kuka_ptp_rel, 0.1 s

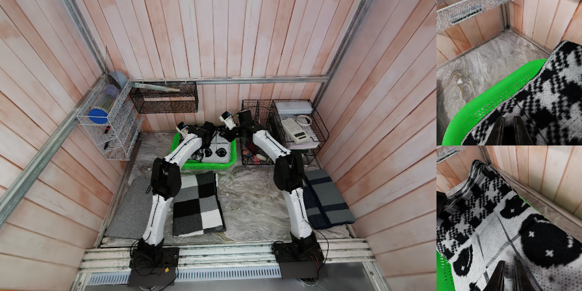R joints 21 133 121 -26 -32 -10, 552 -3 176, 43 72 -54, 77 -60 -20, 9. L joints -26 134 125 -67 -56 -68, 508 209 161, 49 69 -54, 78 -62 -8, 9. Camera -128 28 887, 64 -1 -77, -3 -100 -1

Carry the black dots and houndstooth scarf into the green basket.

R: PTP_REL {A1 0.44, A2 0.95, A3 0.60, A4 -1.23, A5 2.03, A6 -1.58}
R: GRIP(0.0)
L: PTP_REL {A1 0.07, A2 -0.61, A3 -3.43, A4 3.13, A5 0.13, A6 0.44}
L: GRIP(0.0)
